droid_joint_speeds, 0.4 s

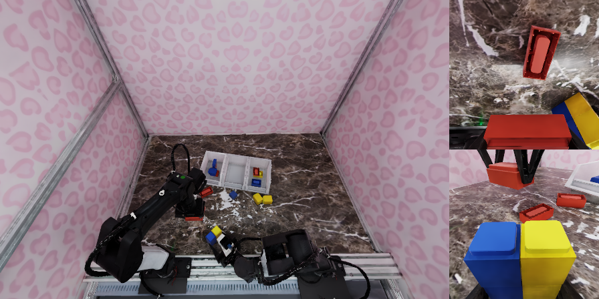R joints 94 125 32 77 48 12, 94 100 29, 69 69 -21, 71 -71 -1, 63. L joints -28 78 58 -73 4 -28, 173 201 101, -9 -3 -100, 1 -100 3, 63. Camera -116 58 889, 64 1 -77, -1 -100 -1

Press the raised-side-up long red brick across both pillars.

[0.00, 0.00, 0.00, 0.02, 0.00, 0.00, 0.36, -0.89, -0.18, 0.12, 0.05, 0.08, -2.09, 0.76]
